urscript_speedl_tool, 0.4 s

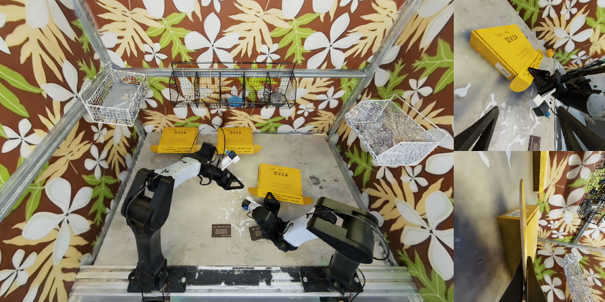R 194 746 355, 20 28 94, 5 -96 27, 2. L 47 680 382, 88 46 -14, 23 -67 -70, 91. Camera 802, 0 77 63, 100 0 0

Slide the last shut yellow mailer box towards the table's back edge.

speedl(in_tool([-0.047, 0.039, 0.123, 0.00, 0.02, -0.01]), a=5) # right
rq_move(255) # right
speedl(in_tool([0.001, 0.001, 0.000, -0.01, 0.01, 0.00]), a=5) # left
rq_move(1) # left
